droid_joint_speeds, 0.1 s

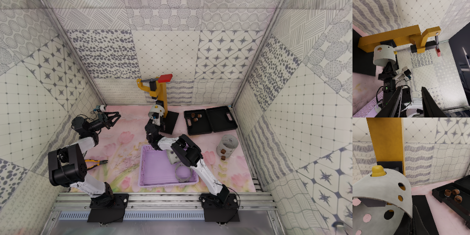R joints 50 141 96 46 68 -1, 489 38 152, 95 -31 -1, -31 -95 1, 3. L joints 20 94 49 57 76 -90, 399 284 280, 56 -82 7, -19 -5 98, 32. Camera -118 -60 895, 63 -1 -78, 0 -100 1

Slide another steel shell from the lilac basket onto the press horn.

[0.00, 0.00, 0.00, 0.02, 0.00, 0.02, 0.72, 0.00, 0.00, 0.00, 0.00, 0.00, 0.00, 0.65]
